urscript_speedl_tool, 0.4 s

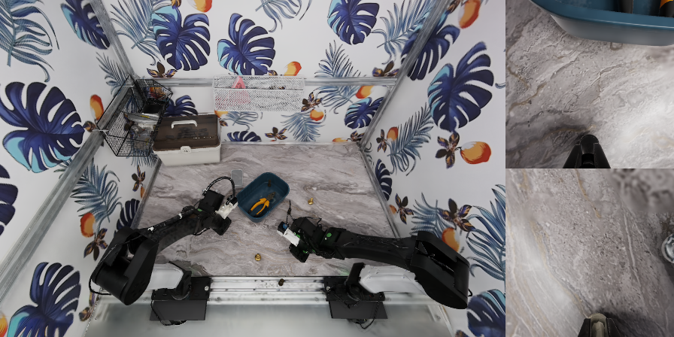R 153 846 286, -34 91 25, 59 0 81, 11. L -120 829 381, 28 90 33, 77 -1 -64, 11. Camera 875, 0 78 63, 100 1 0

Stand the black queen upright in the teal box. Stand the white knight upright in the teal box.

speedl(in_tool([0.062, 0.000, -0.124, 0.00, 0.01, 0.00]), a=5) # right
rq_move(255) # right
speedl(in_tool([0.145, 0.026, -0.106, -0.05, 0.00, 0.12]), a=5) # left
rq_move(255) # left
